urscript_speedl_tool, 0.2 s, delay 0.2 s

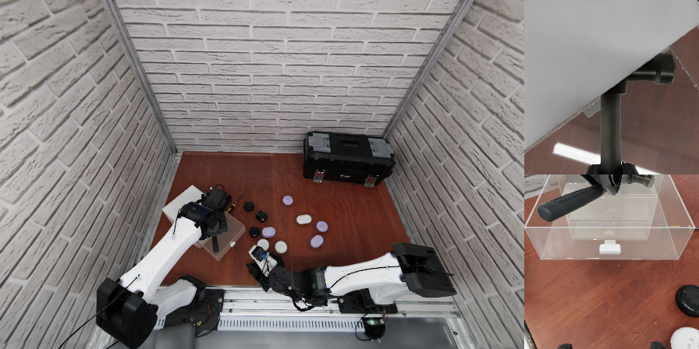R -15 741 221, -70 44 56, 62 -1 79, 43. L -171 740 337, -12 94 32, 96 3 27, 11. Camera 877, 1 78 63, 100 -2 0

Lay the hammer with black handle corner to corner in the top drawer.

speedl(in_tool([0.000, 0.000, 0.000, 0.00, 0.00, 0.00]), a=5) # right
rq_move(129) # right
speedl(in_tool([-0.017, 0.003, 0.022, -0.02, 0.13, 0.00]), a=5) # left
rq_move(255) # left
